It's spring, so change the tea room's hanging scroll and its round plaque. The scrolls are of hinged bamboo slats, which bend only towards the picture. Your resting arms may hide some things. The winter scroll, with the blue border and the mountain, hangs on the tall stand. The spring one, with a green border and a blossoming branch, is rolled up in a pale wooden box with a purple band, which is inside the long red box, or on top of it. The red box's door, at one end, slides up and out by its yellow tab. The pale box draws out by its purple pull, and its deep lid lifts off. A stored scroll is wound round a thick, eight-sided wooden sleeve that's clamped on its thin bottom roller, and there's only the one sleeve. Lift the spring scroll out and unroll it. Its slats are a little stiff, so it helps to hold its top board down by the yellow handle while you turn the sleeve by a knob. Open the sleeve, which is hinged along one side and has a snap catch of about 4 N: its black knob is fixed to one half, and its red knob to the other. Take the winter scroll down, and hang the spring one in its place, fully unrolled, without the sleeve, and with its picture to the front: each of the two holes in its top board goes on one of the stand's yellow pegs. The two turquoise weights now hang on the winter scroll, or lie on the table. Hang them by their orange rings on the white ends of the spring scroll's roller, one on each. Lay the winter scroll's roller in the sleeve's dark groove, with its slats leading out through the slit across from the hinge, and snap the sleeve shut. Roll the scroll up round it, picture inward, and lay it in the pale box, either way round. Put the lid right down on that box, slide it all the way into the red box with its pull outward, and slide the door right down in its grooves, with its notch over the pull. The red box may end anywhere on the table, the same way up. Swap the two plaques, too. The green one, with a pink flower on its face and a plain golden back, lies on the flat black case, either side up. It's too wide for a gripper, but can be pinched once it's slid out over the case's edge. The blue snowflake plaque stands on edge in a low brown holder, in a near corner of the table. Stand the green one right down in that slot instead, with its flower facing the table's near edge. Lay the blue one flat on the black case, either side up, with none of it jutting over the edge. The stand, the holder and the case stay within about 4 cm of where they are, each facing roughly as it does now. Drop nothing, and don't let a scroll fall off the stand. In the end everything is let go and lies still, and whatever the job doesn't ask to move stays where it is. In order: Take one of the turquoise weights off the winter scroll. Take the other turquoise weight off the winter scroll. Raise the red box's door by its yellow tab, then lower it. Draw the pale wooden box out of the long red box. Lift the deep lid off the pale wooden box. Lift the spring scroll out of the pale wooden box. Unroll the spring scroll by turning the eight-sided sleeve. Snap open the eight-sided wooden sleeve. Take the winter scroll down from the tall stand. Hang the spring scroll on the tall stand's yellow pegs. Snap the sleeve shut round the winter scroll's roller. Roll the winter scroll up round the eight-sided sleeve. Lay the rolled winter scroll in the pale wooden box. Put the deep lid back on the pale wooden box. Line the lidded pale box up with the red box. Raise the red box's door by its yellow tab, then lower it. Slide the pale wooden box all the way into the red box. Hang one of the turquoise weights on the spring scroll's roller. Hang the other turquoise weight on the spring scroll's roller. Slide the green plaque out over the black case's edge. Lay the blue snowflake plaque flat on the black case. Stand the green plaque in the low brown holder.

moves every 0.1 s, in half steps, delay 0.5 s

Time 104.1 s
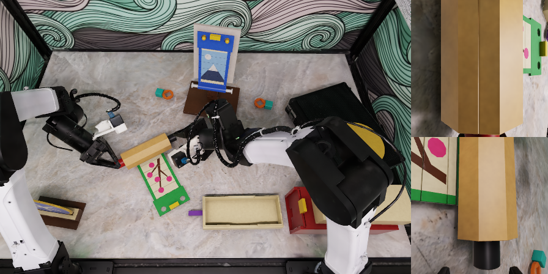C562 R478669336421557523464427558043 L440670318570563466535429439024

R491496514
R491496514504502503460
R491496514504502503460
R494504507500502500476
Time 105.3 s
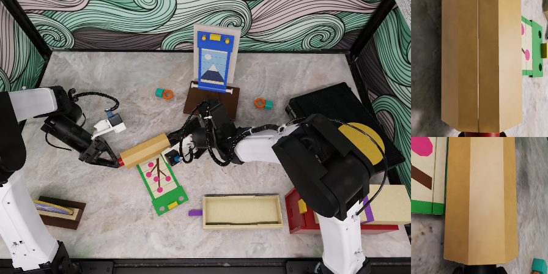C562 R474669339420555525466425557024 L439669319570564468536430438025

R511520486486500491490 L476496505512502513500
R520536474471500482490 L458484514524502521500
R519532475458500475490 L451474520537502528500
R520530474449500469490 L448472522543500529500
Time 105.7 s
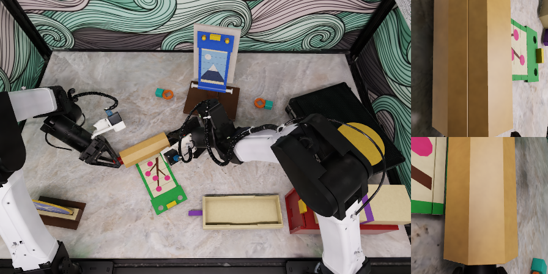C562 R474669340420555525466425557024 L440669319572562469535429439043

R520528474442500465490 L456486515542498531500
R521526468438498465490 L463500513542498531500
R519524467436498464490 L471508510544498534500
R522522464436496466490 L475510513546496534500
R521520468440496467490 L476508515548494533500
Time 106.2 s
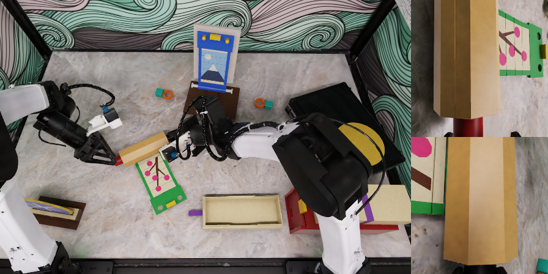C562 R473669340424562521463433564024 L436662320566572478539443428043

R521518470443496470490 L480506518550494533500
R515514477450496473490 L481506523550494533500
R512512484459498479490 L480504526552494533500
R517512479469498483490 L481504533552494533500
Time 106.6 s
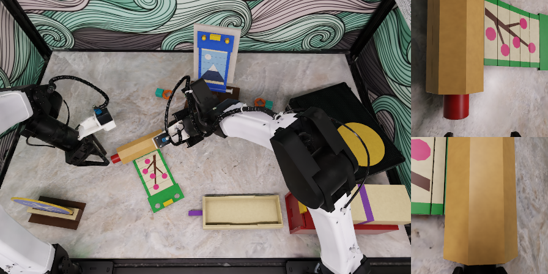C562 R471669342434575506455454577024 L433660318556583494545464418043

R522512474476498489490 L482504535552492533500
R522510472481498492490 L486504538553492531500
R522510474485498493490 L487502540555490532500
R519510475487496495490 L489498543557490530500
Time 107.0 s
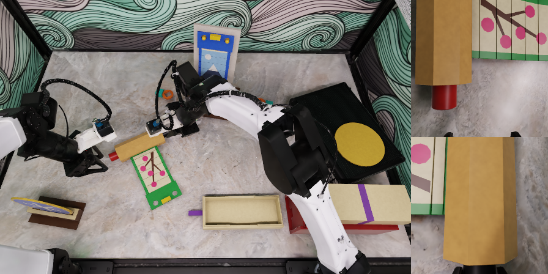C562 R469669345442581491451474583024 L433659315545589513547489412043

R519510475487496495490 L489494545559488531500
R519510475487496495490 L489488545559488529500
R517508477487496495490 L488484547561486529500
R515508479489496496490 L490478549562486527500
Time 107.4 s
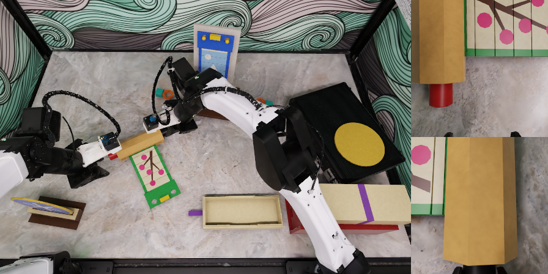C562 R469669345443582489452478585024 L434661313534589529546511412043

R510508482493498496490 L490472549564484526500
R505508487495498497490 L491474543557484520500
R502508490 L492476539548482514500
R504508493 L491476535541482509500
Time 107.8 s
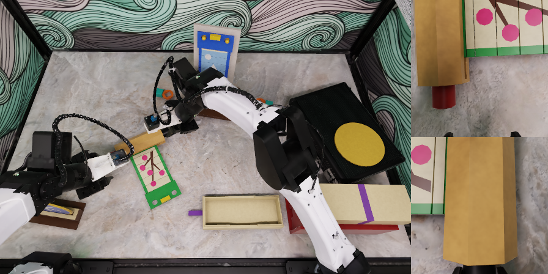C562 R470669344444581486451481585024 L436663312522584549539539417043

R503508495 L493476533536482505500
R503506496 L494476529534484503500
R502506498 L497476526533484501500
R502506498 L495478523531486500500
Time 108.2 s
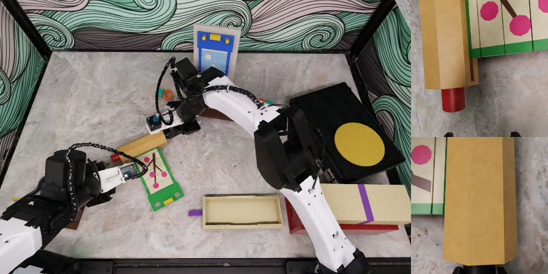C562 R471669343444581484450483585024 L437665311513575565532559425043

R502506498 L495476523529486498500
R502506500 L494472529525486497500
R502506498 L494468529524486495500
R502506500 L494468529522486494500
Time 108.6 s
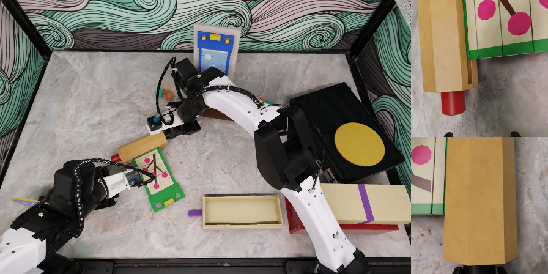C562 R472669342445581483450484585024 L438667311510570570529566430043

R502506500 L494472527520488494500
R502506500 L495474525518488493500
R502506500 L497478522515490495500
R502506500 L498482518513494495500
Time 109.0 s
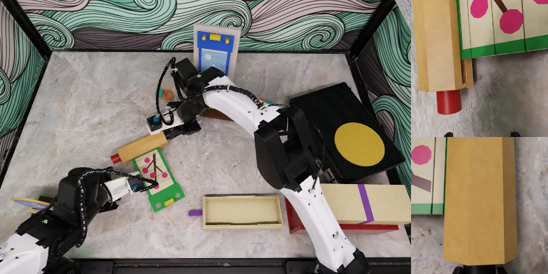C562 R472669342445581483450484585024 L438667311508567573528569434043

R502506500 L501484515509496496500
R502504500 L502490509507498497500
R502504500 L503492507
R502506500 L502496502
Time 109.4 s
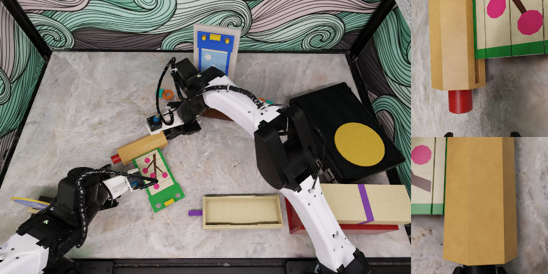C562 R472669342445582483450484585024 L437666312505564577531572438043

R502504500
R502504500
R502504500
R502504500 L499506512498502500494
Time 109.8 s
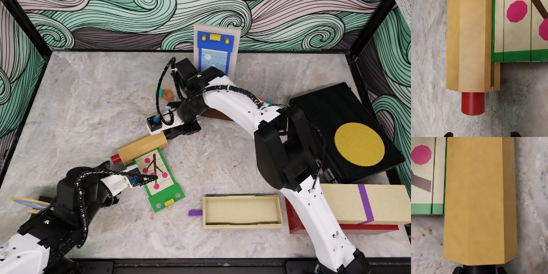C562 R472669342445582483450484585024 L437664314504561579534574442043

R502504500 L499512524498502500494
R502504500 L499514535
R502504500 L502508539
R502504500 L506490538509506498500
R500504500 L512478541513508495500
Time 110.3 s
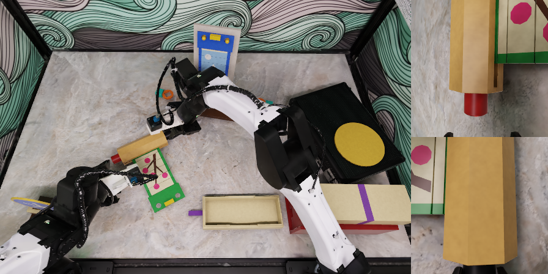C562 R472669342445582483450484585024 L437664314505560580534574442041

R500504500 L511482537513506497500
R502504500 L508492530509506498500
R502504500 L507492524506506499500
R502504500 L507492524506506499500
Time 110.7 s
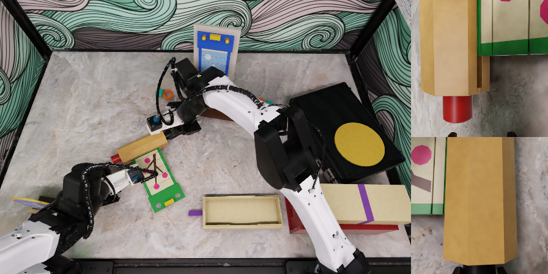C562 R472669342445582483450484585024 L435670316502565576533571438038

R502504500 L507496524504506499500
R502504500 L505500524504504499500
R502504500 L506496522
R502504500 L505492515504504499500
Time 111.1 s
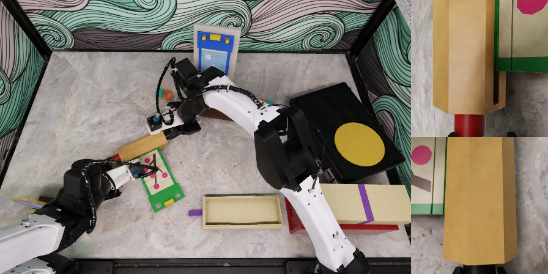C562 R472669342445582483450484585024 L436670320503562578533573440038

R502504500 L505490513
R502504500 L504492511
R502504500 L504492511502504498462
R502504500 L504494509502504498462
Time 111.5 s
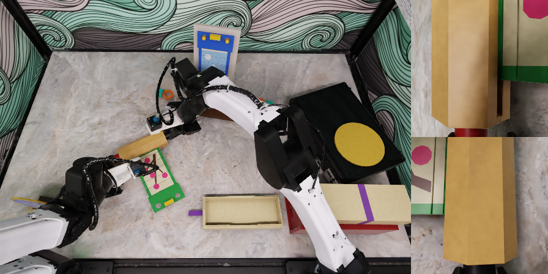C562 R472669342445582483450484585024 L436671321503562578533573441038

R502504500 L507500504498506498477
R502504500 L507500504498506498477
R502504500 L507500504498504498477
R502504500 L508500502
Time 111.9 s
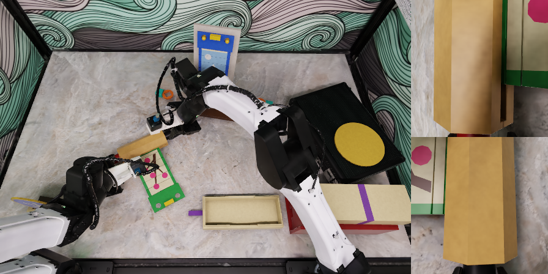C562 R472669342445581483450484585024 L436670323503560580533574442024

R502504500 L508498502
R500504500 L506500501
R500504500
R500504498
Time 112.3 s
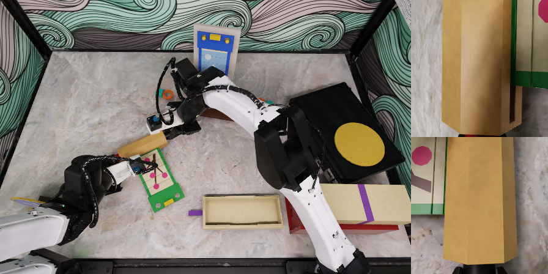C562 R472669342445581483451485586024 L436670323504561579533574442024

R498504498
R498504498
R498504498
R498504500
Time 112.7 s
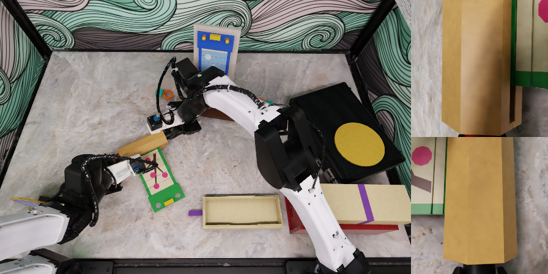C562 R472669342445581483451485586024 L436670323504561579533574441024

R500504500
R498504498
R498504498
R498504500
R498504498 L506514483488500491490
R498504498 L507528465473500484490
R498504498 L509522465460500477490
R498504498 L511516466449500471490
R498504498 L511510466442500465490
R498504498 L513506468440500465490
R498504500 L513504468440500465490
R498504500 L512502470442500465490
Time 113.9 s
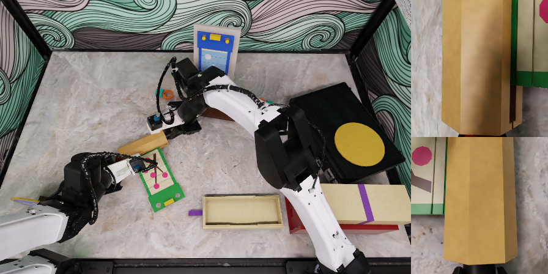C562 R472669342445581483451485586024 L436670323506565576535570438024

R498504500 L512500472444500466490
R498504498 L512498472446500464490
R498504500 L512498474446500464490
R498504498 L512496474446500464490
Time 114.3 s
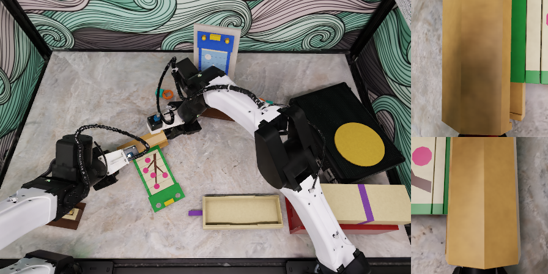C562 R472669342445581483451485586024 L436668323514578561542551425024

R498504500 L510494473446500464490
R498504500 L509492475446500466490
R498504500 L509492475446500466490
R498504500 L509490475446498466490
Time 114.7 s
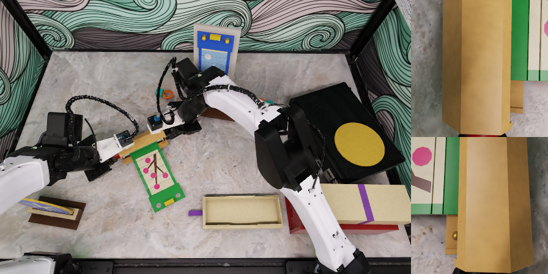C562 R472669342445581483450485586024 L436666324528589537548521415024

R498504500 L509490475446498466490
R498504498 L509488477446498466490
R498504498 L509486477446498466490
R498504500 L508486479446498466490
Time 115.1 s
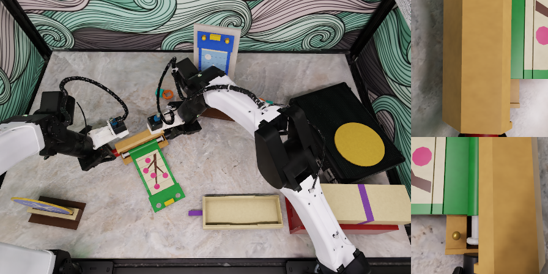C562 R472669342445581483450485586024 L435665325541590515549492413024

R498504498 L504494491446498466490
R498504498 L499500504446498464490
R498504498 L500502500461496473490
R498504498 L503502496479496483490
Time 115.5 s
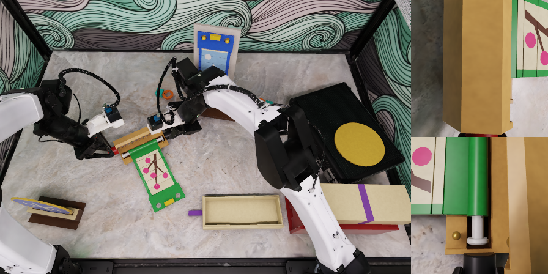C562 R472669342445581483450485586024 L435664326551586496547469417024

R498504500 L505504495493496492514
R498504500 L505504497495498495505
R498504500 L505504497497498495500
R498504500 L500504482490500500495
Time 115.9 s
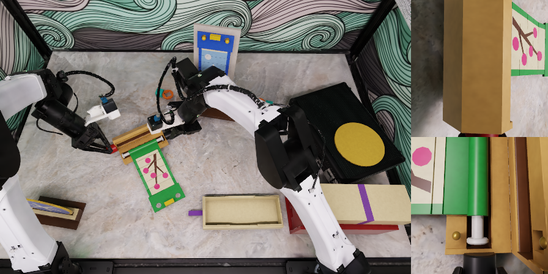C562 R472669342445581483451485586024 L434664328564571473539439431024

R498504498 L496506481489502502500
R498504498 L496506481489502502500
R498504498 L496506481491502502500
R498504498 L487508493491502502500
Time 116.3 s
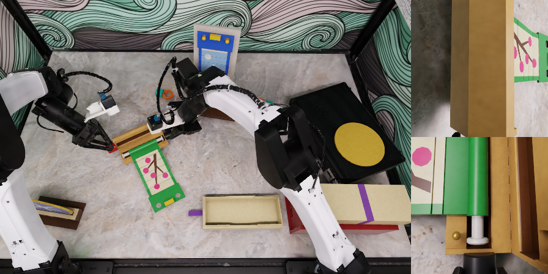C562 R472669342445581482451485586024 L435663330568569476538439431029

R498504500 L480510508493502503500
R498504498 L476516515495502503500
R498504498 L475522521501504506500
R498504498 L475528523507504508500
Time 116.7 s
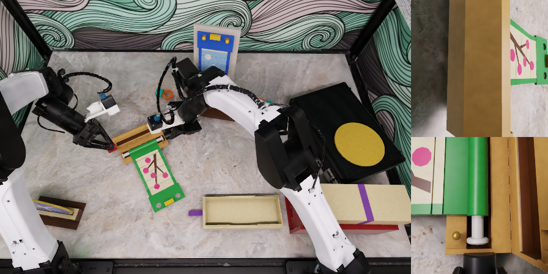C562 R472669342445581482451485586024 L435664329569568475538437432028

R498504500 L475528521511506508500
R498504498 L475534521512506509500
R498504498 L475540521514508511500
R498504498 L475546521514508511500
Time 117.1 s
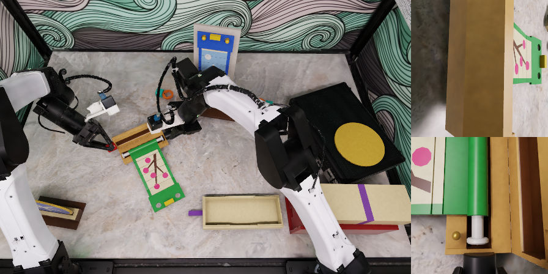C562 R472669342445581482451485586024 L435664330571565471537431437028

R498504498 L475550521516508513500
R498504498 L475552521516508513500
R498504498 L475552521518508514500
R498504498 L475552521518508514500
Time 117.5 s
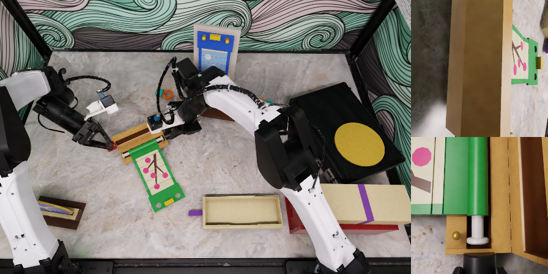C562 R472669342445581482451485586024 L435664330572563470536429440028

R498504498502498500517 L475552521518510514513
R498504498502498500517 L475552521518510514513
R498504500502498500515 L477548520516510513507
R484478509509498508500 L486516507509506508500
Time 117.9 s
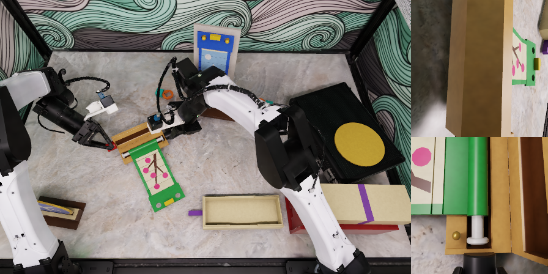C562 R472669342445581482451485586024 L435664330573561470536428441028

R478466516514498511500 L493498505507504506500
R478466516512498511500 L493500505505504505500
R481466514512498511500 L495500505505504505500
R481466514512498511500 L495500505505502505500
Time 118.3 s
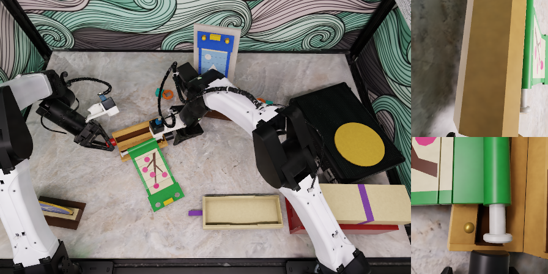C562 R475674340449583479451492587039 L432671332570566472538433436040

R481468514512498509500 L493500505505502505500
R485468513509500508500 L495498505505502505500
R493470513507500508500 L495500505505502505500
R498470512505502507500 L495498505505502505500
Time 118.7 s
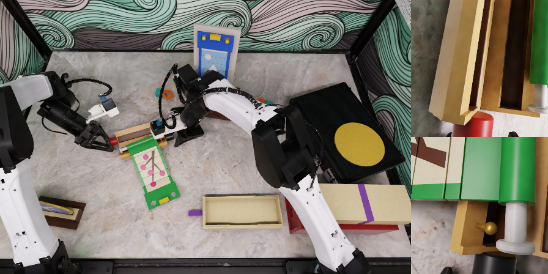C562 R475674340449583479451491586039 L432671332570566472537433436040

R498474510503502505500 L497498504
R499480506 L497498504
R500494502
hold
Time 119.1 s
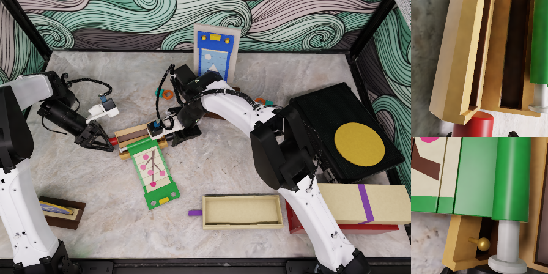C562 R472674341448583481449487585039 L432671332569567472537434435040

R503504496
R503504496
R503504496
R502504498
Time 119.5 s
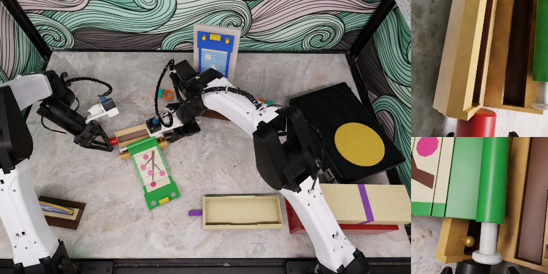C562 R471670342446582484450484585039 L432671333568568472538435434040

R500504498
hold
R500506498
R502506498
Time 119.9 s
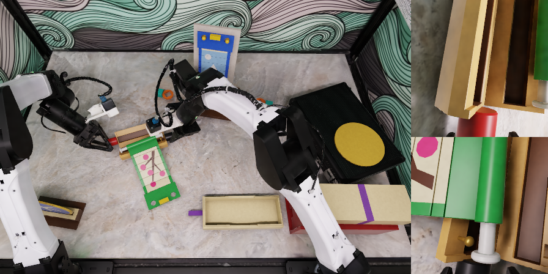C562 R472670342446582483449484585039 L431671333567568472538436434040

R504506503495510497500 L499504514513502505500
R503506505489522496500 L494510527528504512500
R506508501485530495500 L496508528539506516500
R509508496485534493500 L499504522543508519500
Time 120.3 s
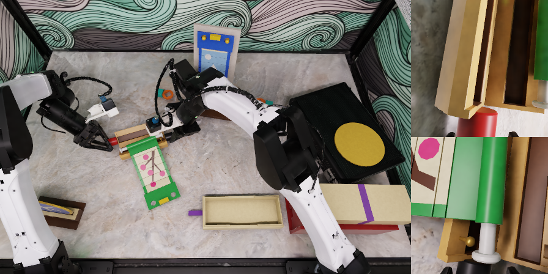C562 R471669342446582483449484585039 L431671333567569472538436433040

R509506496489526494500 L505502515543508519500
R504492503498518498500 L507498514543508519500
R498484510504510501500 L509492514543508517500
R500486508506506499500 L509488514544508515500
R501490506504504499500 L512484513544508515500
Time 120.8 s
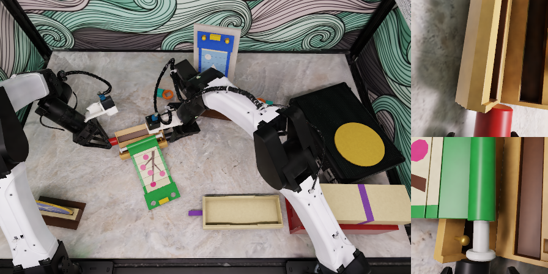C562 R472671341446582483459492591039 L429672336560578483541452422040

R501492504 L512484511544508513500
R501492504 L514482511544510513500
R502496502 L516482512544512513500
L521486496544512513500
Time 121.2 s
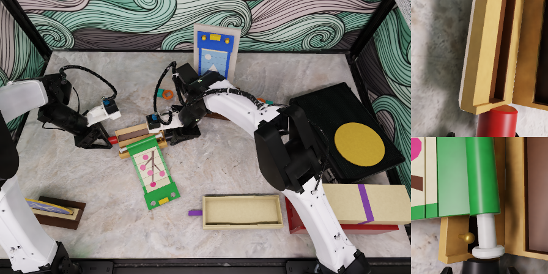C562 R473671341445582483464495593039 L429673338548588500541478412040

L525490479546512514500
R500504498 L523492478531510507500
L518490493518508502500
L513492507509506496500
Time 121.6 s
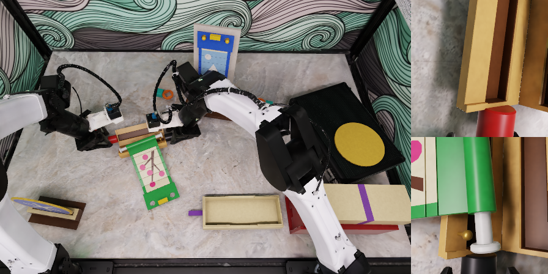C562 R473670341445582485466495594039 L428672339539590517540500408040

L516498493501506494500
R500502500500498500460 L519500486496506491460
R500502500500498500460 L521504480494504491460
R500502500500498500476 L521504480492504490477
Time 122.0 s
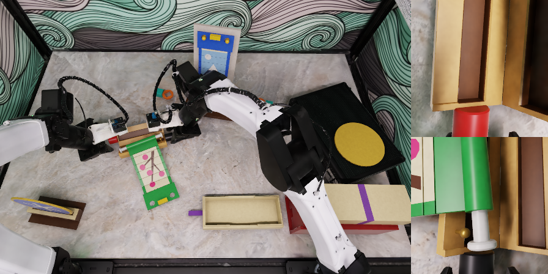C562 R473670341446583486466494594039 L430671337531588535534524409040

R498502500502498500476 L519502479494504491476
R498500502502498500476 L518502481493504492476
R488492520515500505490 L522506466479504485490
R478484536529500510490 L524508452465504480490
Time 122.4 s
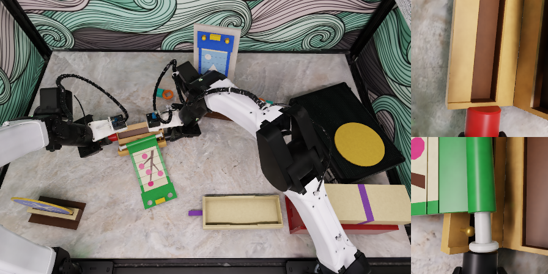C562 R473670341446583486466494594024 L429670339530587538534528410024

R478486536529500510490 L524508454465504480490
R482482539542502515490 L524506462458506477490
R484480536555502520490 L524504464448506473490
R485476534564504524490 L525502467439506469490
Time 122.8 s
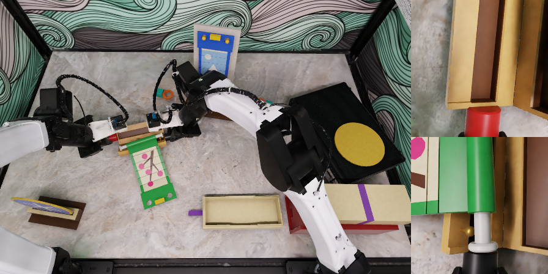C562 R473670341446583486466494594025 L429670339530587538534527410024

R482472535566504526490 L522498466438506466490
R478472536566502528490 L517498467437504468490
R476470536566502528490 L518496465438504466490
R477468532566500528490 L518496463438502466490
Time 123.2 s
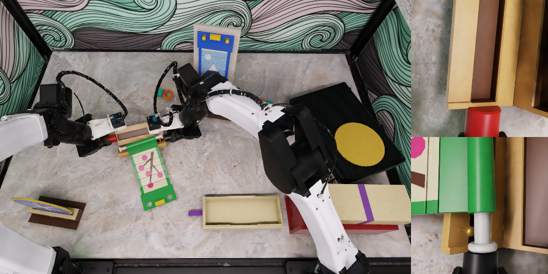C562 R474670340444582493465484592025 L429670338533590527536514408024

R478464528566500528490 L516494461436502466490
R481472521556500526490 L516496462445502470490
R484476517545500522490 L513496468452502474490
R485478511535500520490 L510498470461502480490
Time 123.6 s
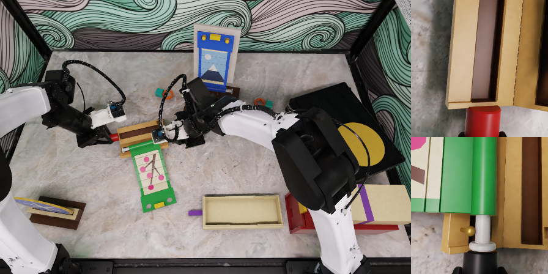C562 R475670340438578511467461586025 L430670339541591506535491407024

R486482507529500516490 L510500473467502481490
R489486502525500516490 L509500475469502481490
R492490500524500513490 L506502481471500484490
R493494496526498512490 L506504481469498483490
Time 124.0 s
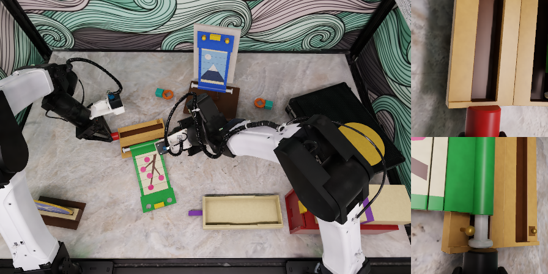C562 R475670341431566531472437572025 L430670340550585485534465412024

R491494496523496507490 L506504479470496486490
R490494498520494504490 L505504477474494488490
R488494498516494501490 L503504474475492491490
R488494498514492501490 L503504474477492493490
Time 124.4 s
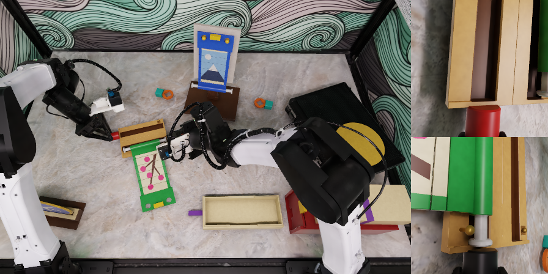C562 R475671341428559537477430568025 L431670341553582478529458414024

R488494498514492501490 L505504475477492493490
R489494496514492501515 L505504475477492493515
R488494498514492501515 L505504475477492493516
R487494495512494502514 L503504476481494494514
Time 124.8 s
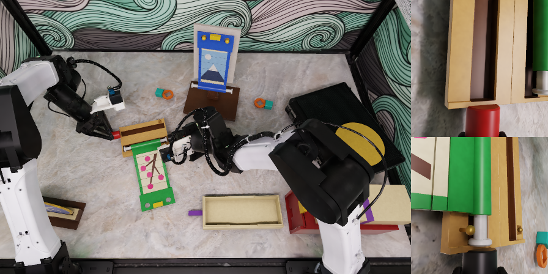C562 R476671341428556540480427566024 L431670341554580475527455415024

R496500501 L493500494
R505508503494504501500 L487496503505502505500
R507510504492506500500 L488496508507504506500
R507512504492506500500 L490498508507504506500
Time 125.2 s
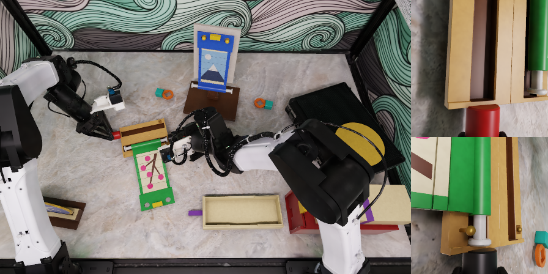C562 R475670341427554541477423560037 L433670339559575470527447420037

R506512501492506500500 L490498508507504506500
R506512501492504500500 L491500506507504506500
R504510501494502499500 L491500504507504506500
R502510498 L493500505505502503500
